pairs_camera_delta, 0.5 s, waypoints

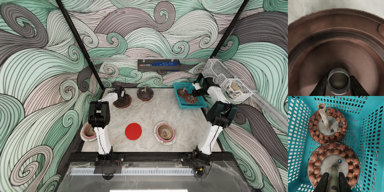R 492 -17 870, -7 18 98, 99 -10 9, 15. L -224 60 914, 2 29 96, 100 4 -3, 40. Camera 795, 0 -65 -76

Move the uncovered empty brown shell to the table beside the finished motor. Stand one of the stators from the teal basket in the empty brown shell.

R: position x=-7 y=-4 z=-9 rotation rx=+0.7 ry=-0.6 rz=-0.6 grip=-15 | L: position x=+117 y=+53 z=-50 rotation rx=+0.9 ry=+10.6 rz=+12.1 grip=-40
